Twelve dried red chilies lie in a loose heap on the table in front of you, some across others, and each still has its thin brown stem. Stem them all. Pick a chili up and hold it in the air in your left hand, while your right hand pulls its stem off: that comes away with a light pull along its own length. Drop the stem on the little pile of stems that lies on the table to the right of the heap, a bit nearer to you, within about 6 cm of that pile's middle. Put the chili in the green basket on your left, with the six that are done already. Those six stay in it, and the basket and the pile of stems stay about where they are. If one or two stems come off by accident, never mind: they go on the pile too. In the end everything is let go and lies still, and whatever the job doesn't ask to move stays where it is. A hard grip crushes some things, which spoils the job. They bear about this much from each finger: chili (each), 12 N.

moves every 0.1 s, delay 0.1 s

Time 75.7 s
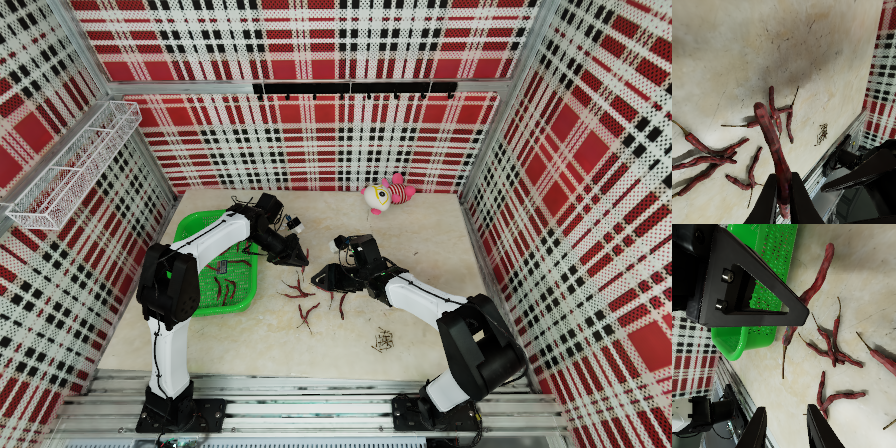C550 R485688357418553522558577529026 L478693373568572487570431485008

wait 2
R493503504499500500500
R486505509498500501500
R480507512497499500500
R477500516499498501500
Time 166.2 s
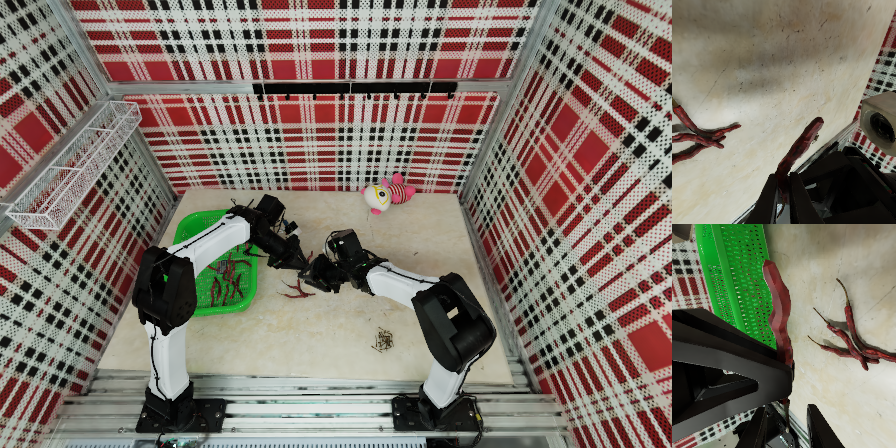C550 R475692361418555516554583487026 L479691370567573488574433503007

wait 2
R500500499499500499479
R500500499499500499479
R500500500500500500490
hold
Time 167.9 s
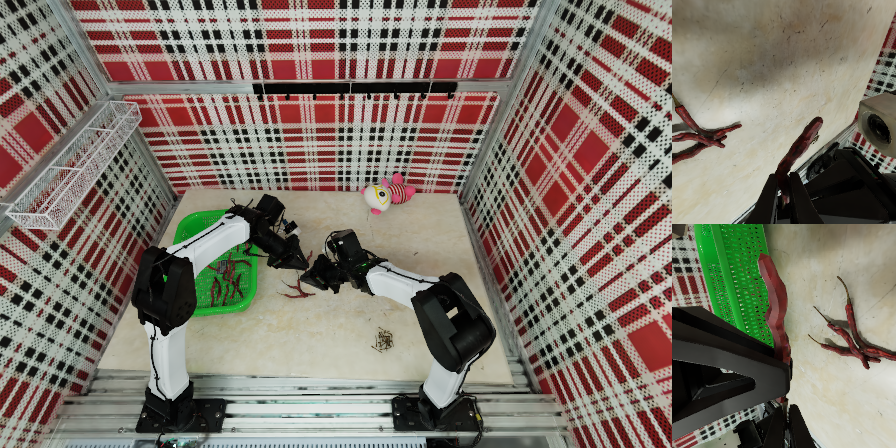C550 R475692361418555516554583487002 L478691370566574488575433503007

R501501486
R509496485 L503499500
R517492485 L503499501
R531489484498499497500 L492496503501500501500
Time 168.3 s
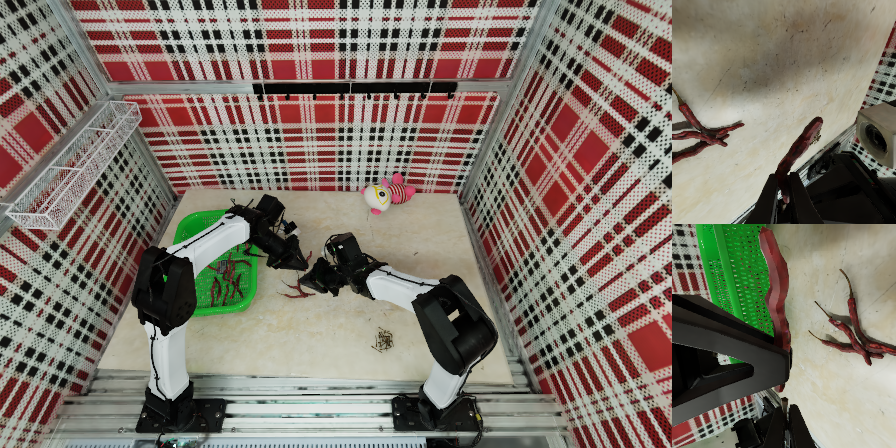C550 R475692358418555516553584488002 L478692370566574488575434503007

R542487484499498495500 L481492504501500504500
R555495478499495491500 L461489509502500509500
R563505470498493488500 L444488512502500514500
R567519459497490485500 L426494513502501519500
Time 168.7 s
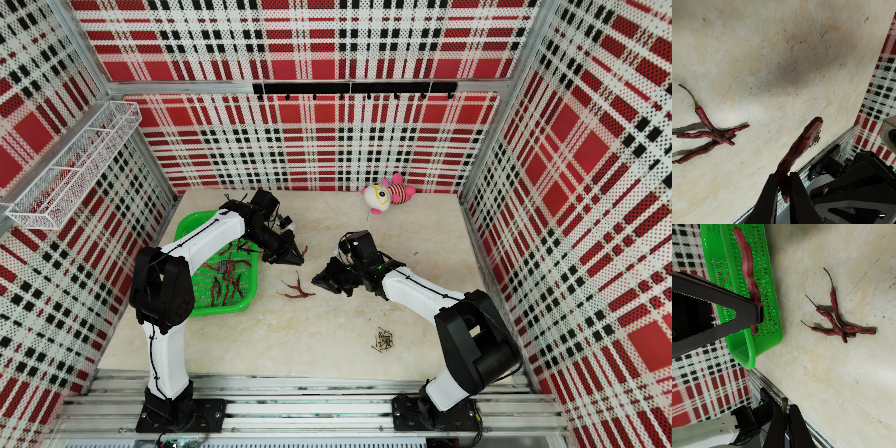C550 R486687355419557516556582491002 L473688374565576491576435502007

R569527452496488484500 L415501511501501523500
R568530449496486483500 L409511509499502526500
R567529448496485483500 L407518508498503527500
R563528449496485484500 L407523508496504528500
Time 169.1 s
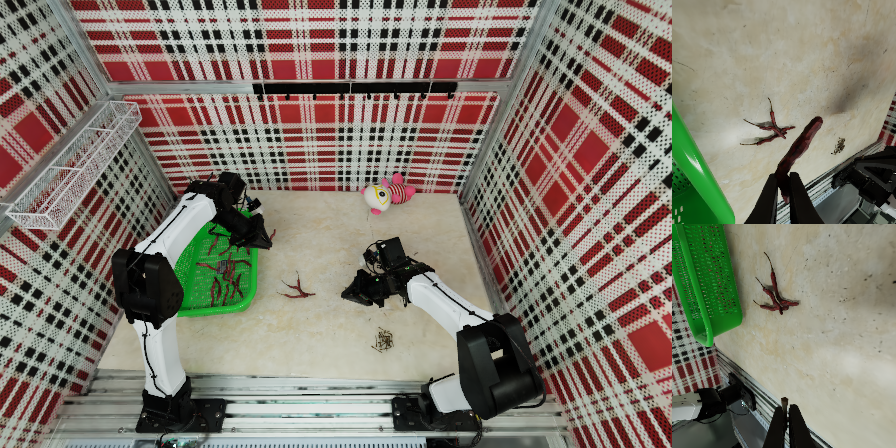C550 R506693347428568510568573495002 L448681383552586502586448500007

R559529449496485485500 L407526508495504528500
R550532453496486486500 L412538507495504527500
R542533457496487487500 L417549506495504526500
R531531463497489490500 L438565502494504521500
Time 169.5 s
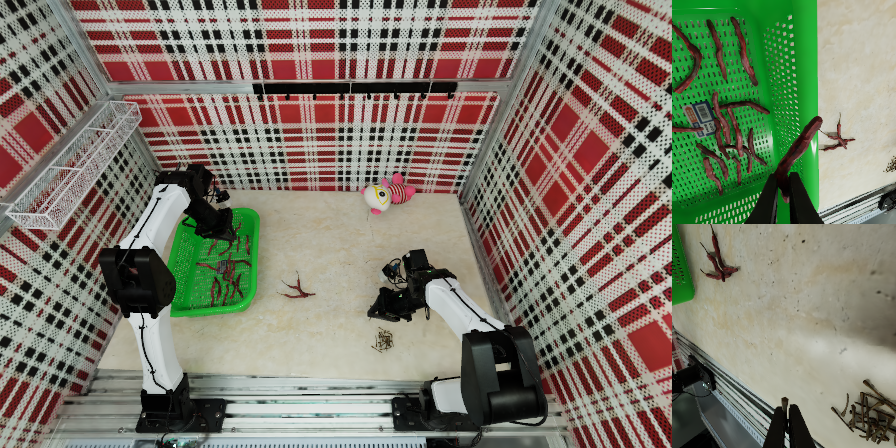C550 R523702337436577503577564502002 L421683390531595508595469500007

R525529470497491491500 L456577500493504515500
R517524476497494494500 L475578499494504510500
R513520482497496496500 L485571502496504506500
R509514486497498498500 L490555503497503504500
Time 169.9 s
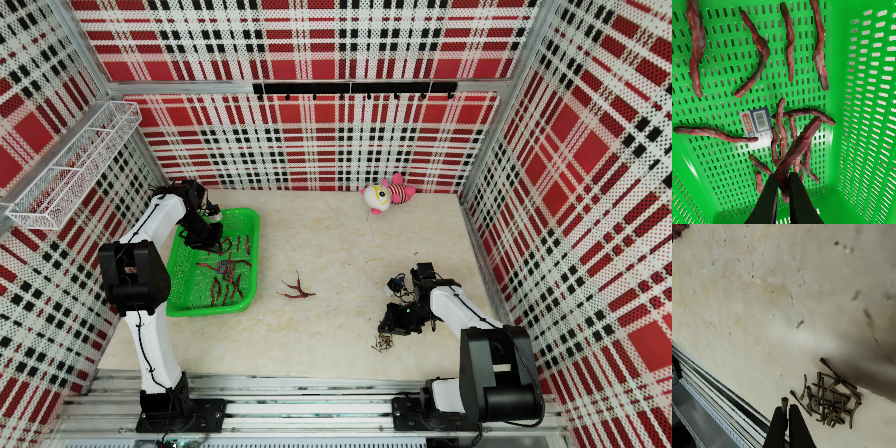C550 R530710330442582498581558508002 L409703390518598504598482500007

R507508489497499498500 L491545503498502503500
R505504490497499498500 L492534499497501503500
R504503490496500498500 L493528495495501503500
R504503489495500499500 L494524493494501503500
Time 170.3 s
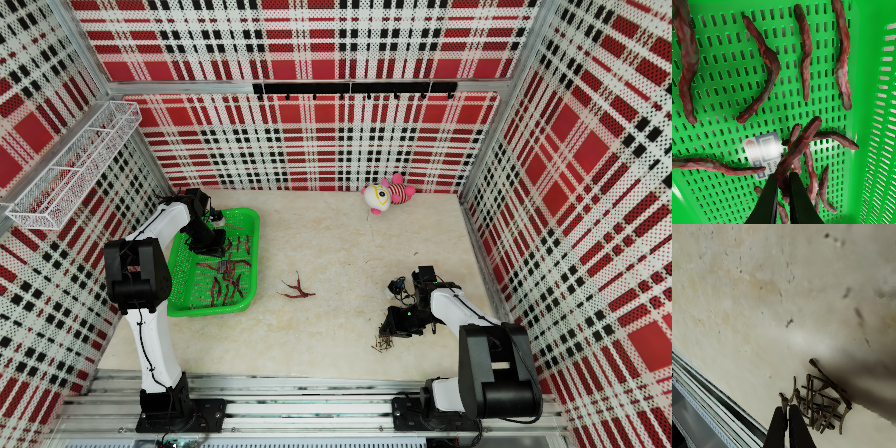C550 R530712330443582499581557510002 L408708392518598507598482498007

R504503488495501499500 L495523491493501503500
R504502488495501499500 L495522490493501503500
R503502489495500499500 L495523489492501502500
R501500494 L496520489493501502500
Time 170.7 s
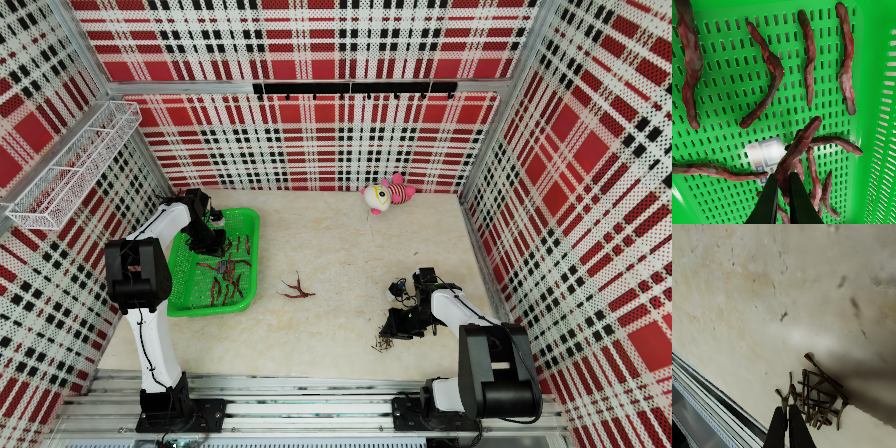C550 R531713328444582496582557508002 L407710392516598506599484498007

R500499497 L497513491495501501500
L498504495
hold
R500499502
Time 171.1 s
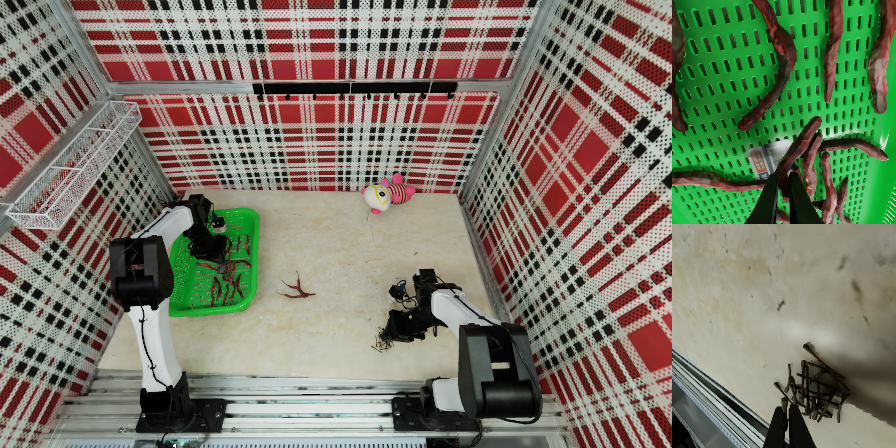C550 R531713327444582495582557507002 L406714390515599502599485498007

R500499502
R500499502 L500498500
R500499502
R500499502
R500499502
R500499502
R500499502 L501498500
R500499502
R500499502501501500525 L501498500500499500513
R500499502501500500525 L501498500500500500513
R500499502501500500515 L501498500500499500508
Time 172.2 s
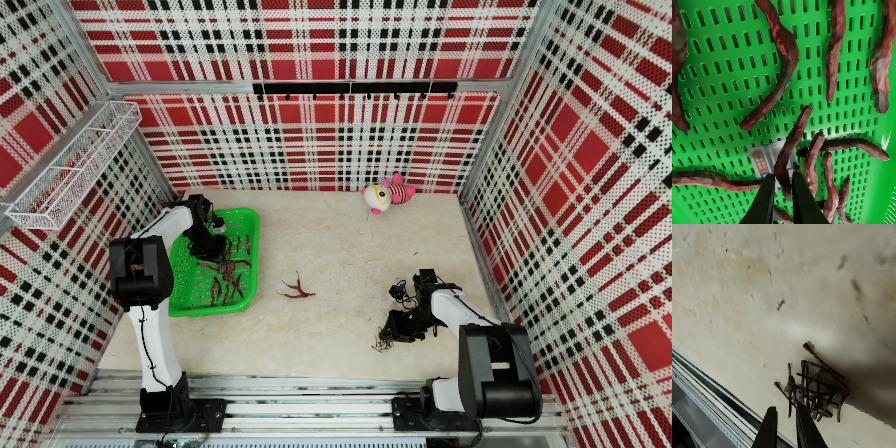C550 R531713327444582494582557507019 L406714390515599502599485498015

hold
L501498501
L501499501
R499493502501502501500 L501487501501507501500
R499486502501503502500 L502476501502513501500
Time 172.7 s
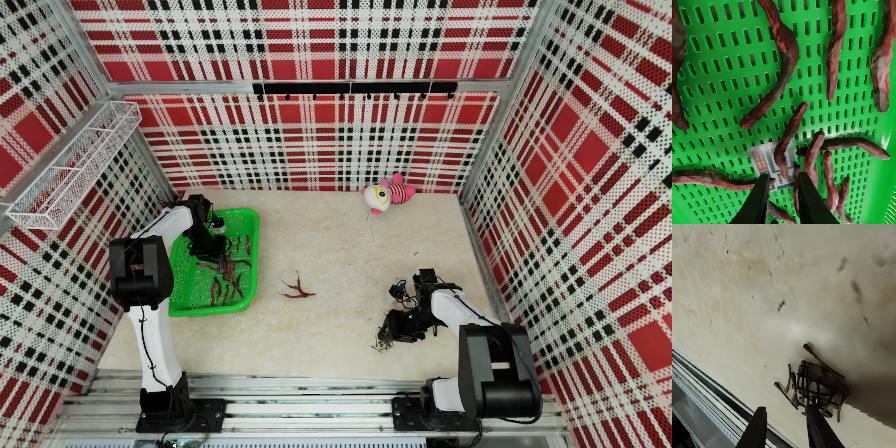C550 R531712327444583495582556508026 L406714390515599501599485498019

R496477505500504503500 L504457501504525503500
R493472506498506504500 L505444499506534504500
R486469512497508506500 L514437493506542505500
R480468517496509508500 L526433486506546505500
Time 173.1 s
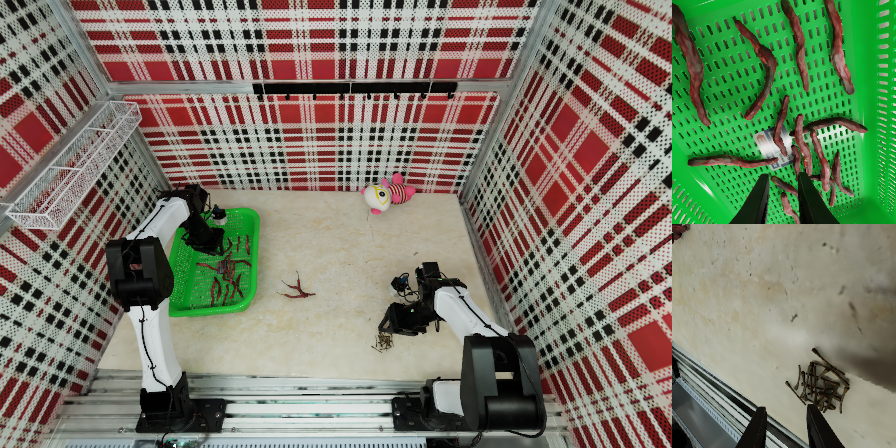C550 R531706331443582501582557507026 L406703392514599503597487478019

R473471525495510509500 L543446478505549506500
R468474531495510510500 L555462472504550506500
R467482533494511509500 L561482469504550507500
R469486535495511509500 L562496471505549506500
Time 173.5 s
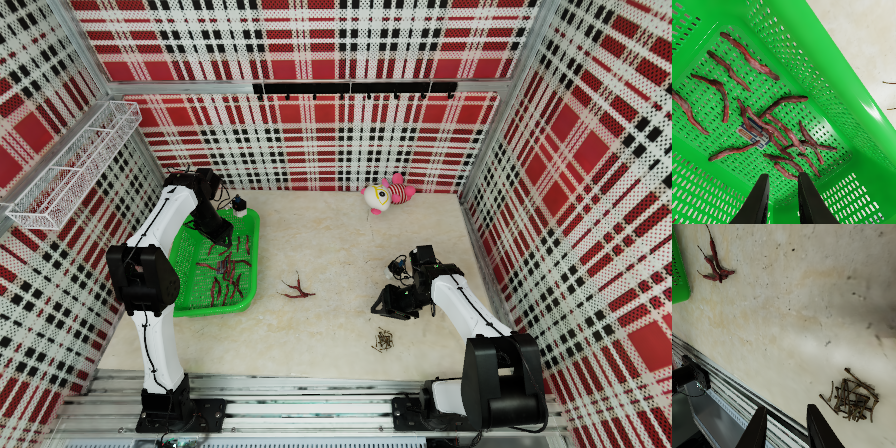C550 R525696340438579505579562501026 L420688388511599504577494436019

R472488533497510508500 L561505474505548506500
R474488532498509508500 L560507481508547505500
R477490527498508507500 L559514486510547505500
R479491524498507507500 L558520487511546504500
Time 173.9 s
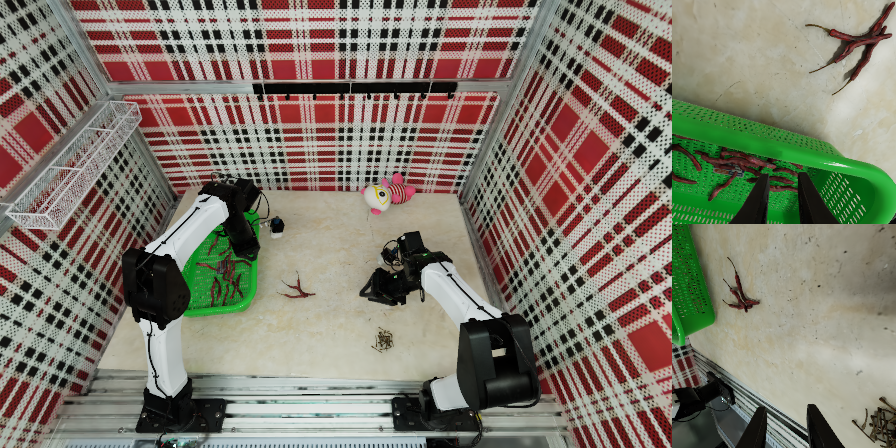C550 R518693349435575509575566492026 L441690377507600501537498407019

R482493520499505506500 L551528490511545503500
R484495516499504505500 L545534494511544503500
R488497511499502504500 L535534499510534501500
R490499507499501503500 L529533504510525500500
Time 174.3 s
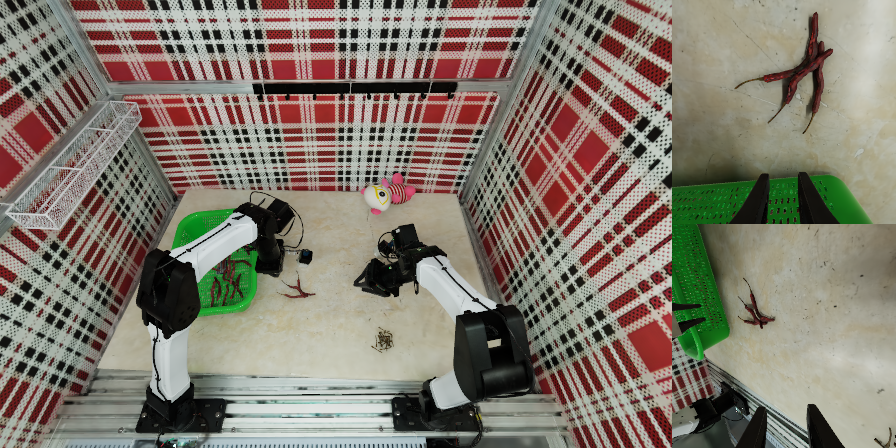C550 R514690355433573513572568488026 L458702369504600503489504401019

R492500504 L522528506508515499500
R493500502 L517525506506508499500
R493501502 L512517505504505499500
R493500502 L508514504502503500500
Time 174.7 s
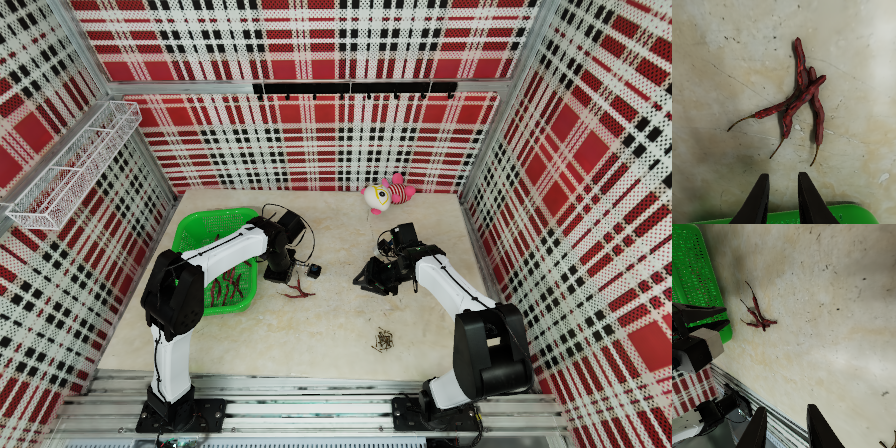C550 R514690355433573513572569487026 L462707370505600508479509403019

R494500502 L505512502
R496500502 L503512500
R498499501 L503511500
L503511499
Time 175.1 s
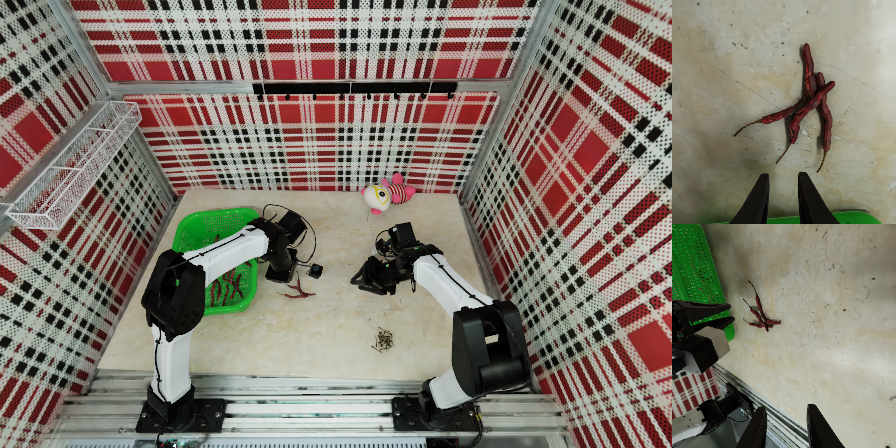C550 R512690356431572512571570487026 L463707371506599510478511403019

L502510499
L502506499
L501502499
hold
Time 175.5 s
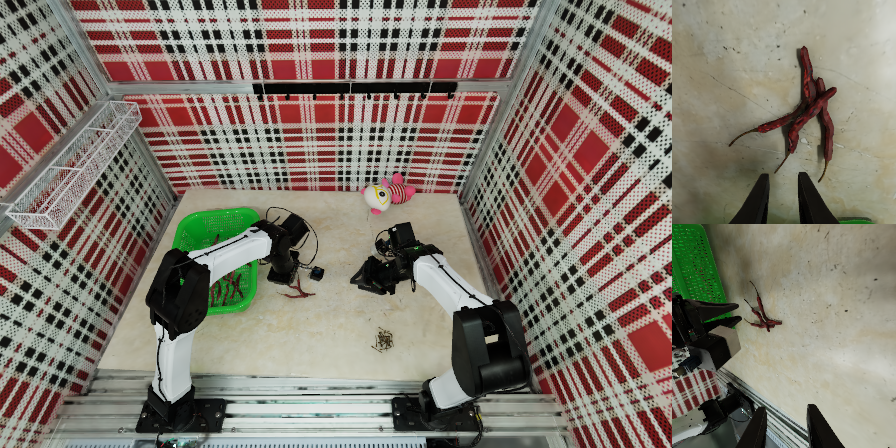C550 R512690356431571512570570487026 L464710370505599509477510403019

hold
hold
L501504498497506501500
L503509497494512502500
L504515497493511502500
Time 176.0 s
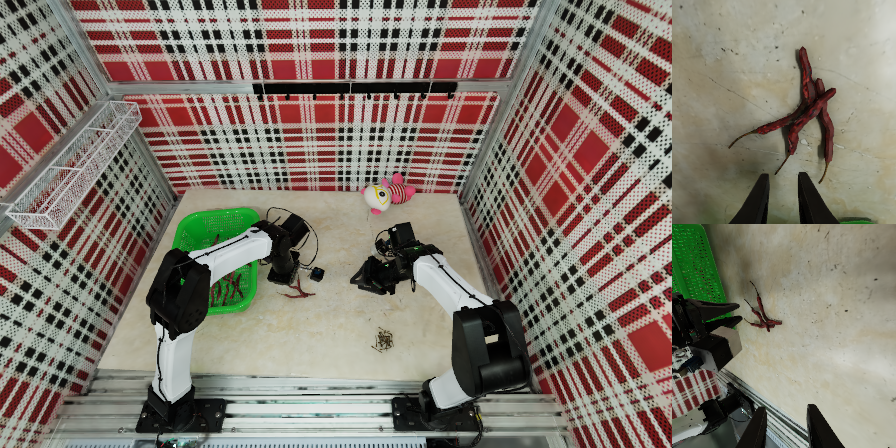C550 R512690356431571512570570487026 L464711370504600509474509404019

L506516497494508502500
L505513496495505501500
L506510498495503500500
L505506500497501499500
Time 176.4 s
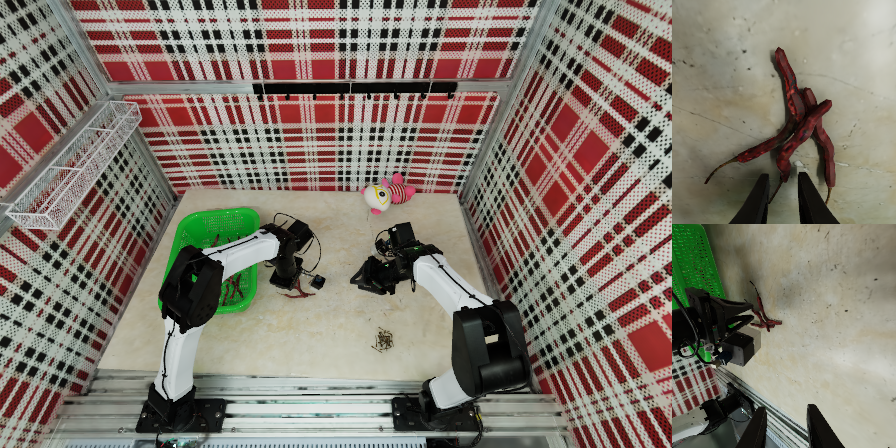C550 R512690356431571512570570487026 L464718369501600502466502406019

L504503501497500499500
L504499500
L504497500
L504497500
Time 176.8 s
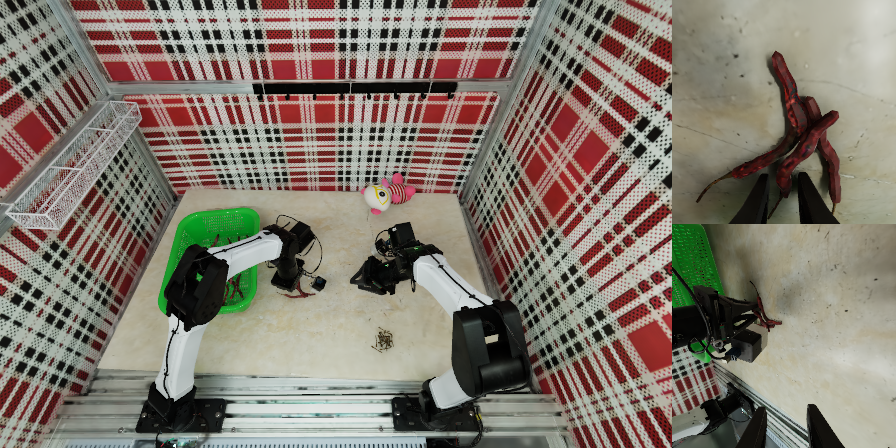C550 R512690356431571512570570487026 L465720369500600501466501406019

L503497500
L503497499
L503497499
L501498499
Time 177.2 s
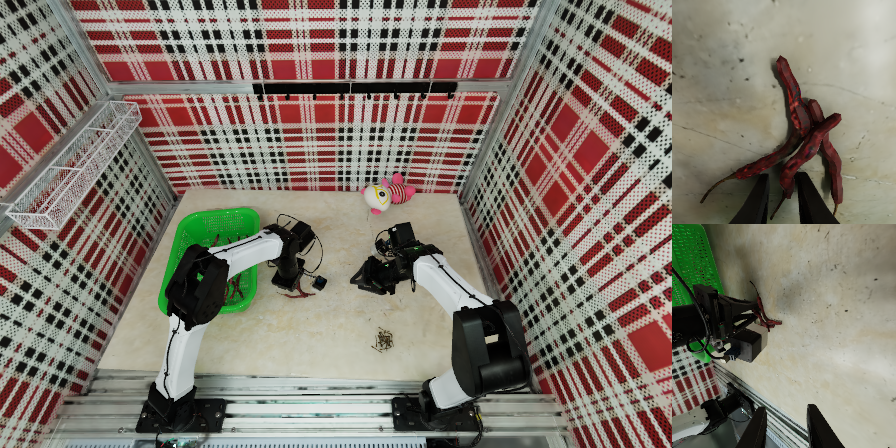C550 R512690356431571512570570487026 L465720370500600500466500406019

hold
hold
hold
hold
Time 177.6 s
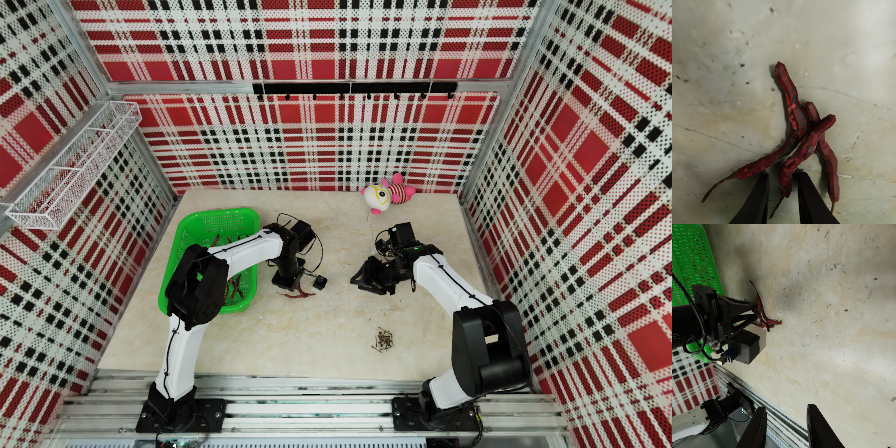C550 R512690356431571512570570487026 L466719369501600499466500406019

hold
hold
L500500501500500500488
L500500500500500500488
L500500500501500500495
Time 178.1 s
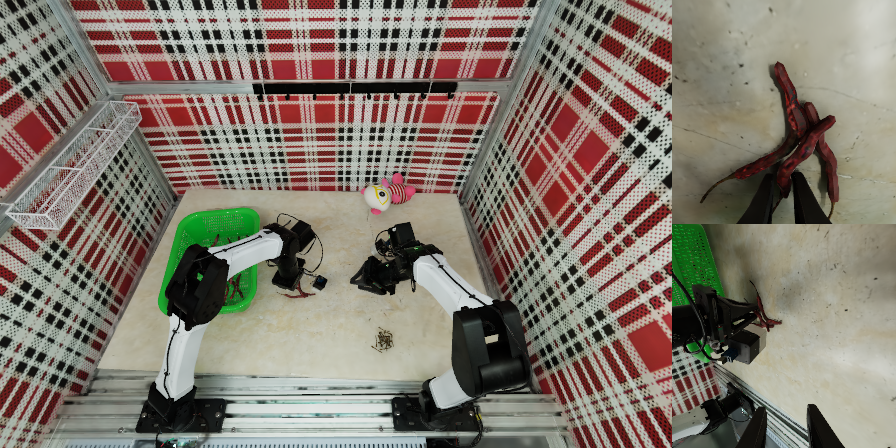C550 R512690356431572512570570487026 L466719369501600499466499406010

hold
hold
hold
hold
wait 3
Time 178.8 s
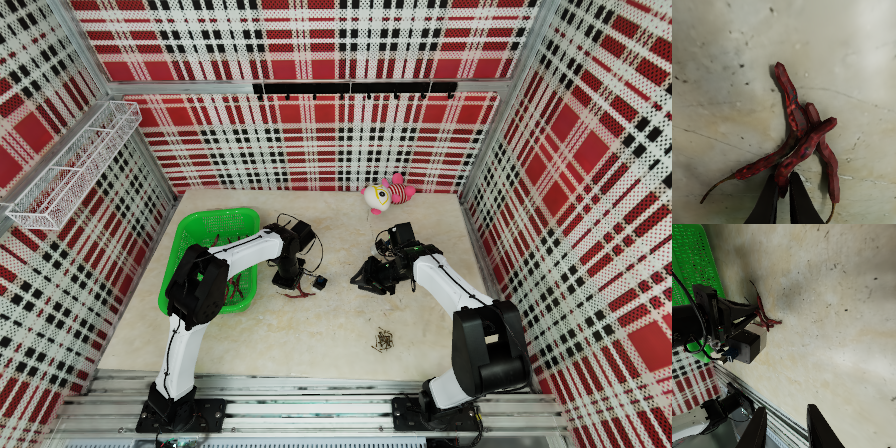C550 R512690356431572512570570487026 L466719369501600499466500406007

hold
hold
hold
L499490500
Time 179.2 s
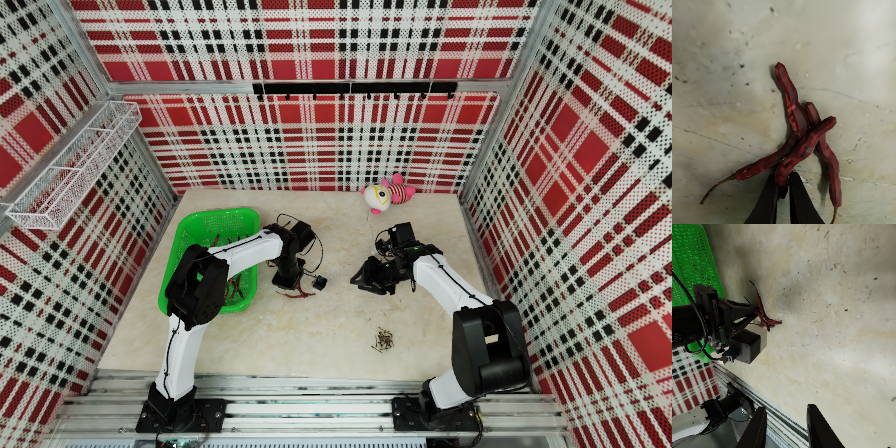C550 R512690356431572512570570487026 L466719369502600500466500406007

L499482500
L500473500496491499500
L501465500492483497500
L504463500487472494500
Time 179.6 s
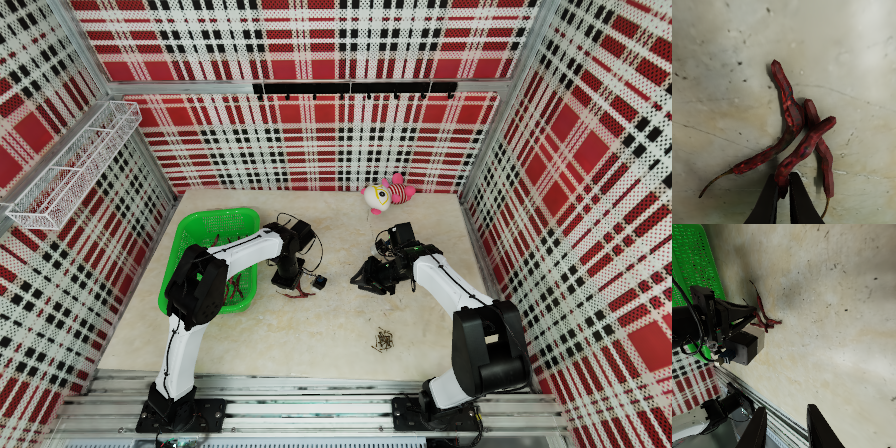C550 R512690356431572512570570487026 L466717369501600498468499405007

L502471496481464493500
L500481491476458493500
L501487487473456493500
L505487485472456493500
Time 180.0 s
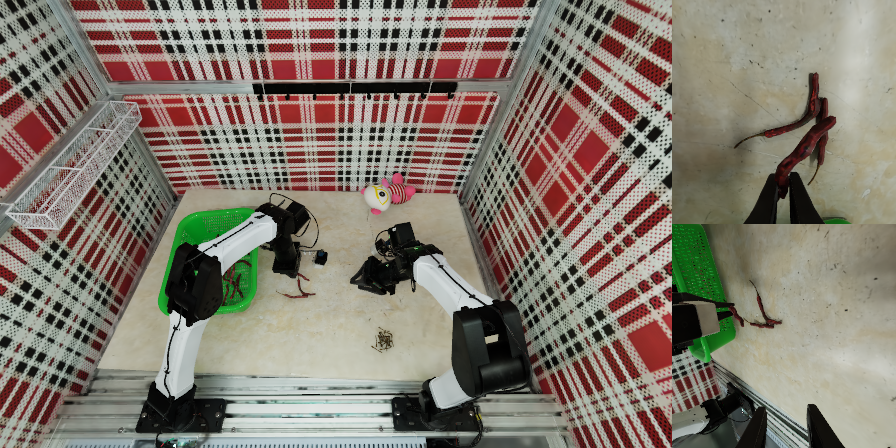C550 R512690356431572512570570487026 L467706372513598488504487401007

L509483487473456492500
R491499501502500502500 L512481489474455491500
R483498501504499504500 L514481490474455491500
R469496501506499507500 L515481493474454491500
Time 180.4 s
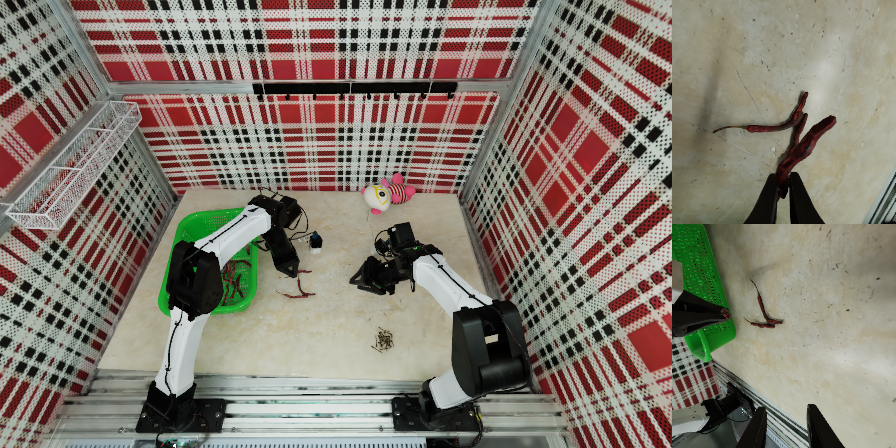C550 R511690356431571512570570488026 L468702370526594477537469413007

R461496501508500509500 L517480495475454490500
R455494502509500511500 L518478496476454490500
R453490506511501513500 L519476498477454489500
R458489510511503512500 L522470502480454488500
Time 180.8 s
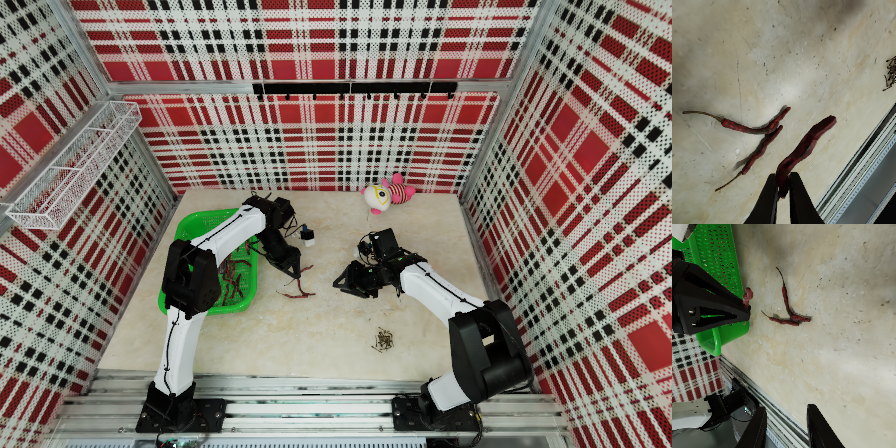C550 R498690353425565513565576497026 L472701367542586470567449447007

R463489512511503511500 L523466505482454488500
R472492512508504509500 L523468508483455488500
R478495512506504508500 L523470510484457488500
R488501510503504505500 L518476511489469490500
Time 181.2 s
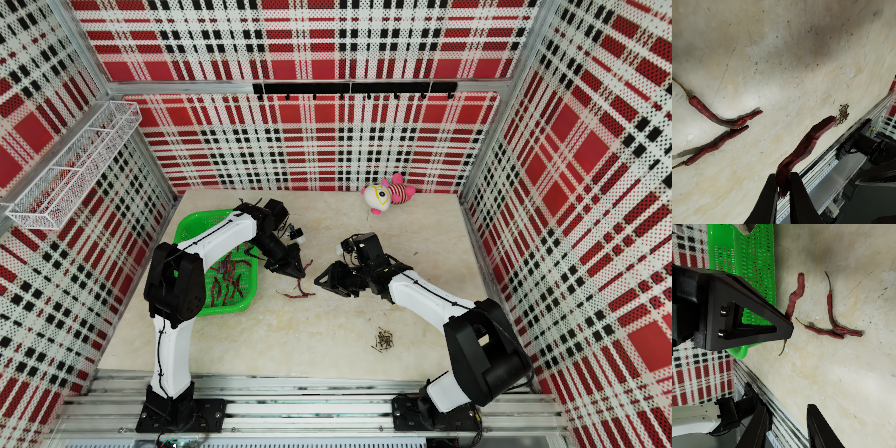C550 R486686354418555518557582506026 L476695365560577478578438496007

R494505508501504503500 L514480511494481492500
R499506506500503501500 L511483511499490493500
R500507504 L508486507500495495500
R500508503 L506487503501498496500
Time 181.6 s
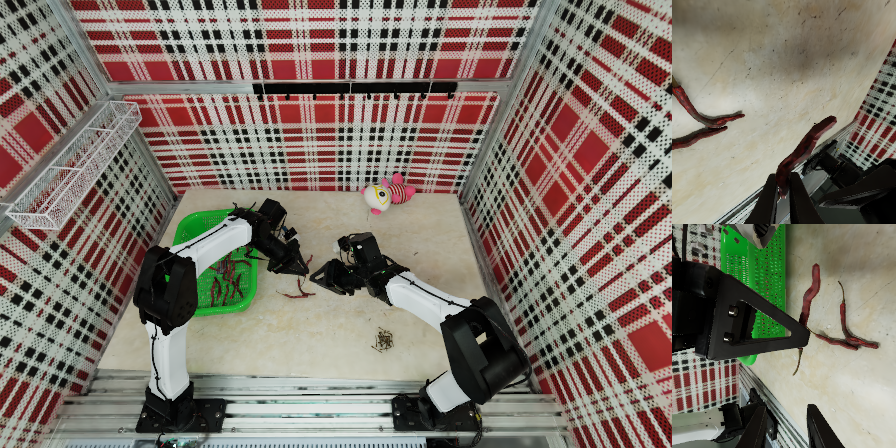C550 R484685356417553520555583507026 L479694367566574483575435511007

R500508503 L505486503501499496500
R501507502 L504486503502500496500
R501505501 L503488503502500497500
L503491503502500498500
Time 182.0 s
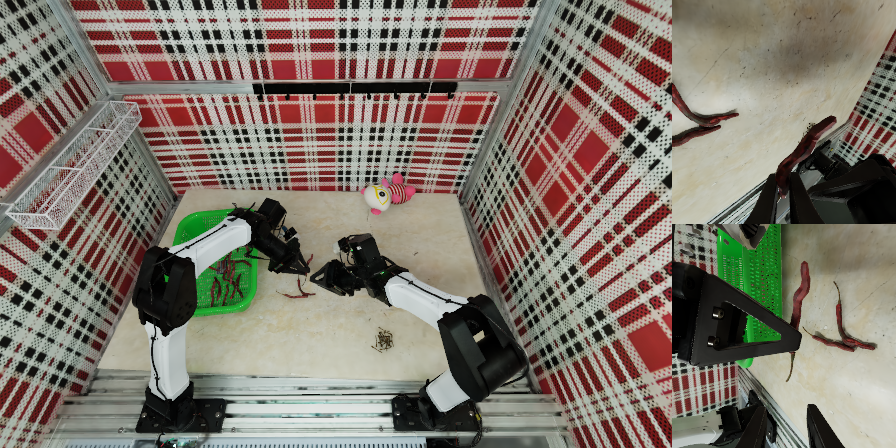C550 R484687356418553521555583505026 L480692367568572484573433513007

L502494503
L501498501
L500500501
hold
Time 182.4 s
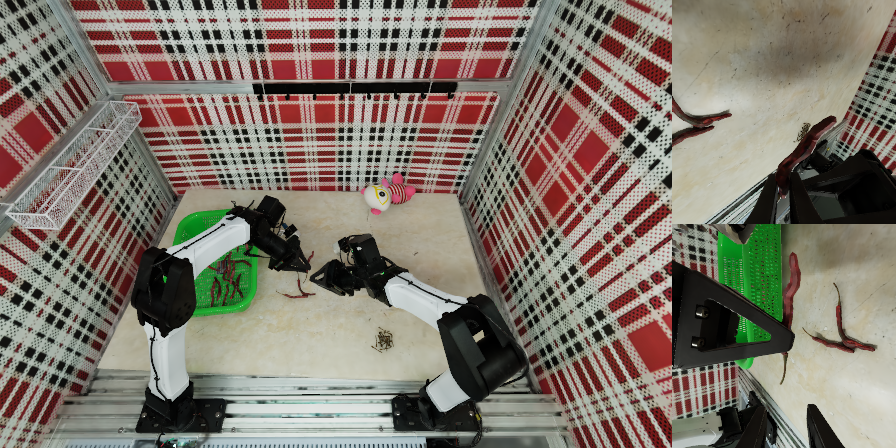C550 R484687356418553521555583506026 L480690368569571485573432513007

hold
R495502503492504501500
R490504507485508503500
R486504509486506502500
R483499511491503502500
R484493510497500502500
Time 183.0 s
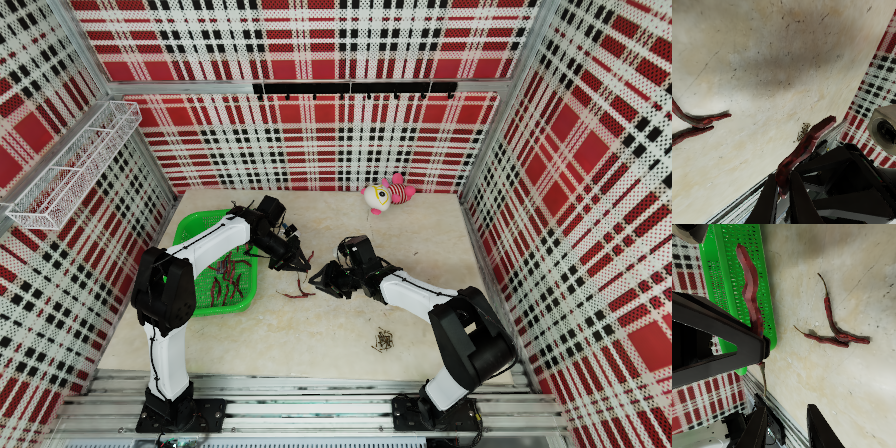C550 R482692358419556518555583491026 L480690368569571485573432513007

R486493507
R488495504500498501500
R488495504
R488494505501498501500
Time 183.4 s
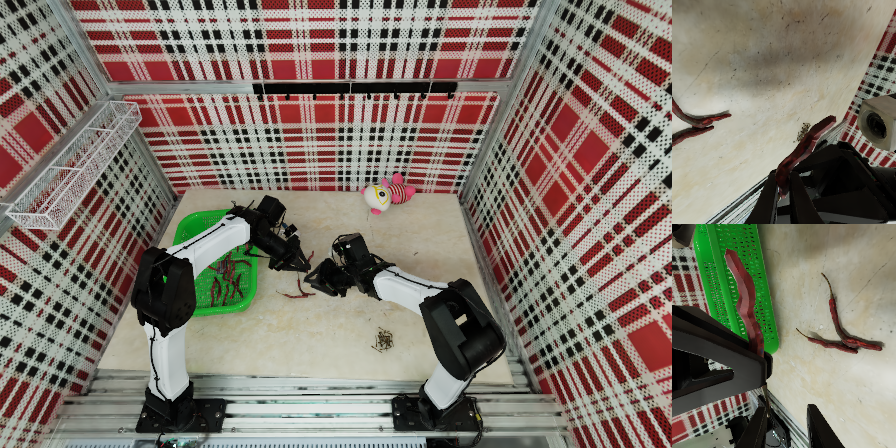C550 R479693358419556516555583489026 L480690368569571485573432513007

R489494505
R491493505
R493491504
R494490504
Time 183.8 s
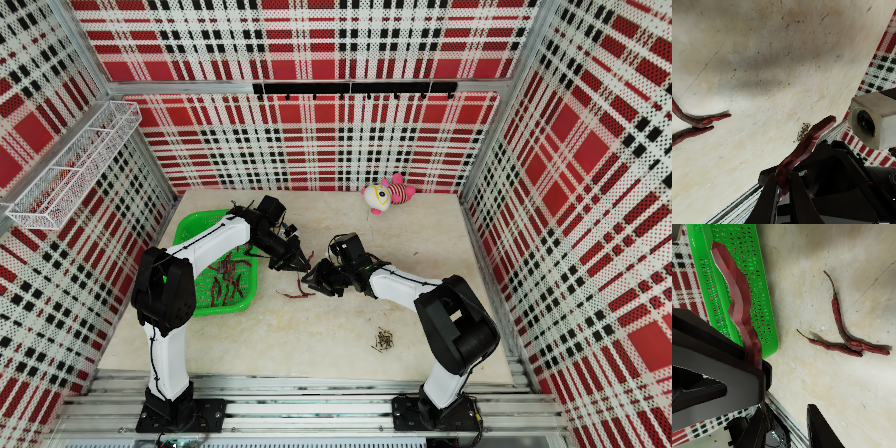C550 R478694359419557515556582489026 L480690368569571485573432513007

R495490504
R495490504
R495490505
R496492504
R497495502
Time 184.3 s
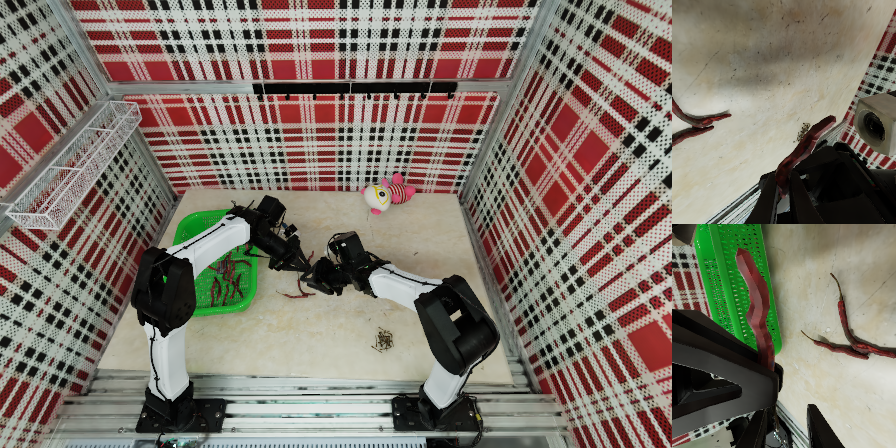C550 R477692360418556516555583490026 L480690368569571485573432513007

hold
hold
hold
hold
R501501500499500499479
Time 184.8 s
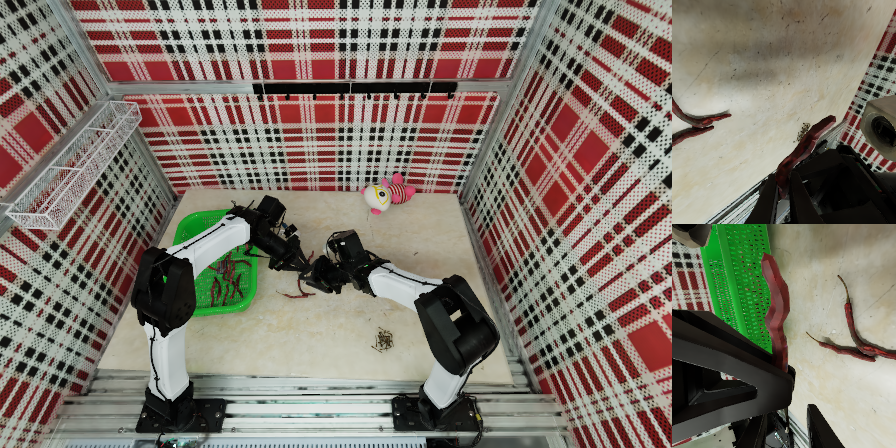C550 R476691360418555516554583491026 L480690368569571485573432513007

R501501500499500499479
R501501499499500500490
hold
hold
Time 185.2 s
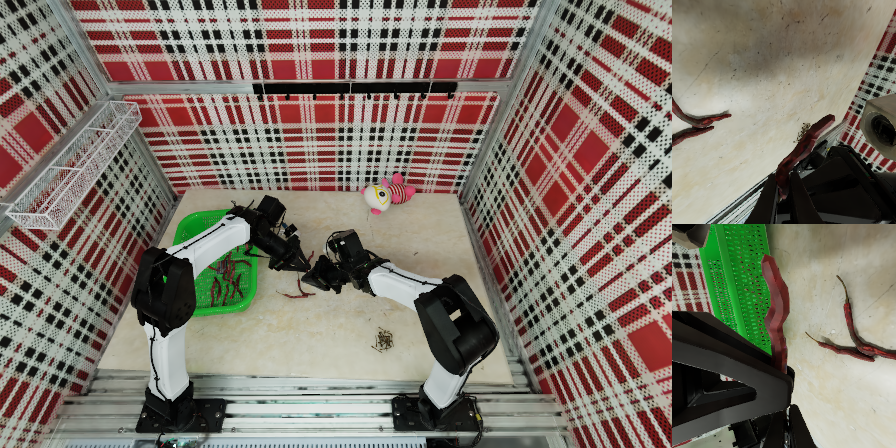C550 R476691360418556516555583490002 L480690368569571485573432512007

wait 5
R500501498
R500501497
R500502495
R499502492
R499502489
R499502485
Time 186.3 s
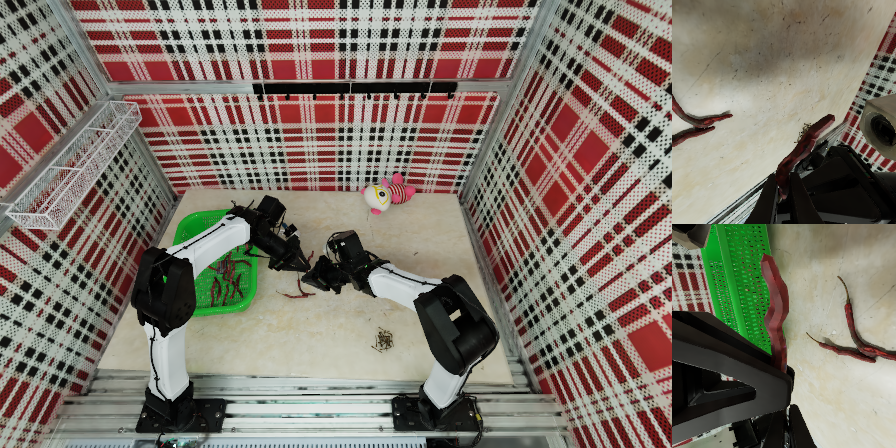C550 R476691360418555516554584491002 L480690368568572485573433512007

R508498485
R516494485
R530490485499499496500 L492497504502501502500
R539485484501497495500 L482494507502501504500
